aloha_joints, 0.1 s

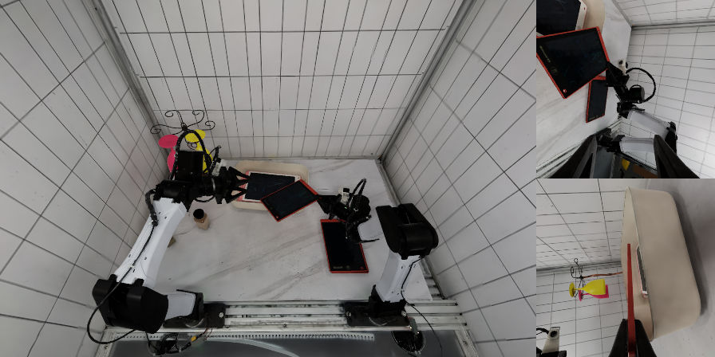R joints 6 110 34 65 -40 86, 412 -156 109, 68 71 -17, -16 -8 -98, 5. L joints -9 76 78 -43 49 -56, 313 124 331, 34 -83 -44, 16 -41 90, 50. Camera -119 51 892, 63 0 -77, -1 -100 -1
[-0.158, 1.331, 1.358, -0.744, 0.853, -0.983, 0.54, 0.098, 1.923, 0.587, 1.134, -0.701, 1.503, 0.05]

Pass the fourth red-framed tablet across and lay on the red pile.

[-0.159, 1.315, 1.352, -0.734, 0.866, -0.983, 0.54, 0.099, 1.894, 0.577, 1.167, -0.724, 1.489, 0.00]
